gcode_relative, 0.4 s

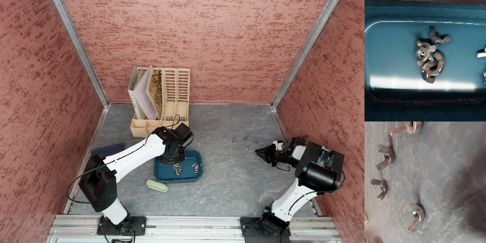R 345 -361 40, 52 57 -63, -47 -42 -78, 14. L 245 88 143, 18 -6 -98, 11 -99 8, 31. Camera -135 51 896, 63 0 -78, 1 -100 0

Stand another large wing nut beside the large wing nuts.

T1 G91 G1 X-0.1 Y-0.1 Z-1.4 A-0.2 B0.2 C-0.1 S14.8
T2 G91 G1 X-7.9 Y-32.6 Z-29.6 A5.9 B-0.3 C-9.4 S31.2
